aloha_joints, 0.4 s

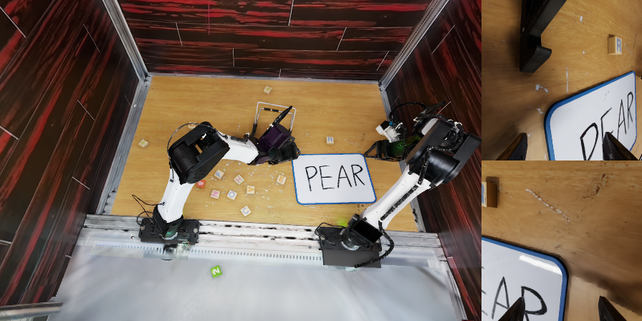R joints -37 119 79 -59 -29 -44, 320 -437 37, 17 48 -86, 15 -88 -45, 64. L joints -52 119 67 9 7 -60, 306 -118 42, 35 -64 -69, -6 -75 66, 62. Camera -173 49 889, 46 3 -89, 5 -100 0
[-0.912, 2.077, 1.173, 0.154, 0.121, -1.039, 0.65, -0.639, 2.072, 1.381, -1.028, -0.506, -0.774, 0.68]

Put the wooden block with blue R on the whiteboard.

[-0.904, 2.069, 1.169, 0.143, 0.148, -1.032, 0.66, -0.647, 2.064, 1.370, -1.018, -0.543, -0.749, 0.69]
